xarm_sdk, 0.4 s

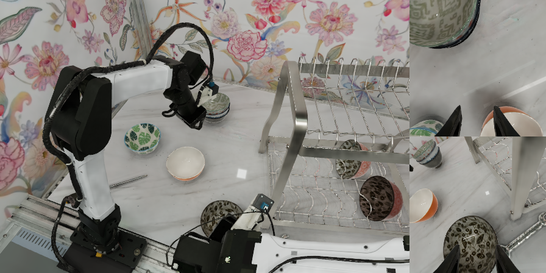R 120 -7 126, 78 9 -62, -14 -94 -32, 41. L 387 209 115, 26 -12 -96, -47 -88 -2, 38. Camera -130 -29 717, 60 24 -76, 34 -94 -2
right.set_servo_cartesian([120.5, -7.3, 125.5, -152.7, -46.0, -28.9])
right.set_gripper_position(372)
left.set_servo_cartesian([387.0, 209.3, 114.9, -178.8, -16.2, -28.6])
left.set_gripper_position(345)

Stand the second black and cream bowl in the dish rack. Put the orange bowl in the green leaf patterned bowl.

right.set_servo_cartesian([120.4, -17.6, 118.4, -157.4, -47.3, -25.6])
right.set_gripper_position(382)
left.set_servo_cartesian([325.6, 238.3, 123.3, -189.6, -16.2, -15.7])
left.set_gripper_position(347)
